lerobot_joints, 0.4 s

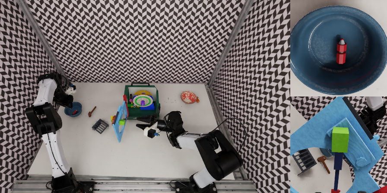R joints 26 90 30 60 -55 -55, 270 -20 204, 15 99 -1, 58 -8 81, 32. L joints 17 136 133 -85 0 32, 445 442 101, 1 0 -100, -26 -96 -1, 34. Camera -109 -52 870, 64 0 -77, 0 -100 0
{"right_j1.pos": 25.7, "right_j2.pos": 90.0, "right_j3.pos": 30.4, "right_j4.pos": 59.9, "right_j5.pos": -55.3, "right_j6.pos": -54.7, "right_grip.pos": 34, "left_j1.pos": 17.3, "left_j2.pos": 136.4, "left_j3.pos": 132.8, "left_j4.pos": -84.7, "left_j5.pos": 0.5, "left_j6.pos": 32.3, "left_grip.pos": 37}

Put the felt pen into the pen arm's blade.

{"right_j1.pos": 25.6, "right_j2.pos": 89.6, "right_j3.pos": 30.2, "right_j4.pos": 59.5, "right_j5.pos": -55.5, "right_j6.pos": -39.7, "right_grip.pos": 39, "left_j1.pos": 16.8, "left_j2.pos": 137.8, "left_j3.pos": 124.8, "left_j4.pos": -75.5, "left_j5.pos": -0.1, "left_j6.pos": 33.3, "left_grip.pos": 30}
